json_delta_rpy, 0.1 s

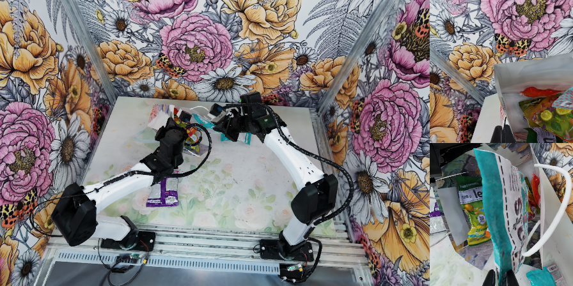R 363 -8 290, 30 75 -59, 95 -24 19, 10. L 373 167 298, 96 25 -11, 14 -81 -57, 3. Camera -174 -12 980, 56 1 -83, 5 -100 3

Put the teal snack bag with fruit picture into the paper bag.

{"right": {"position": {"x": 3.0, "y": 2.7, "z": -3.5}, "rotation": {"roll": -0.1, "pitch": -0.2, "yaw": 0.2}, "grip": 0.06}, "left": {"position": {"x": 0.1, "y": 0.4, "z": -0.3}, "rotation": {"roll": 0.0, "pitch": 0.2, "yaw": 0.0}, "grip": 0.00}}
